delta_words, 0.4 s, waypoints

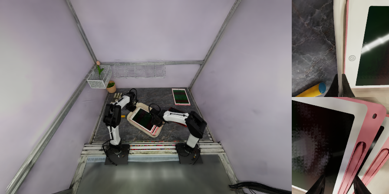R 88 847 325, -17 98 5, 92 18 -34, 45. L -151 820 461, 5 100 -1, 85 -5 -53, 3. Camera 879, 0 78 63, 100 0 0

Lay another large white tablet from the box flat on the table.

R left 20 up 20 away 15 tipaway 3 ccw 1 tipleft 5 close 1 L down 23 near 19 tipnear 6 cw 1 tipleft 1 close 3
